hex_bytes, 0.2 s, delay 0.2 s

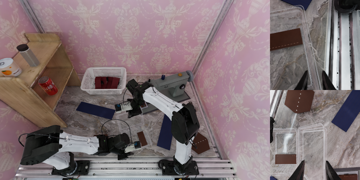R -39 707 392, -41 91 -10, -31 -3 95, 39. L -23 828 208, 59 80 7, 10 1 -100, 27. Camera 867, 0 77 63, 100 0 0

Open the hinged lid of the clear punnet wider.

8087847DE80380080997F800800800800800800BB2
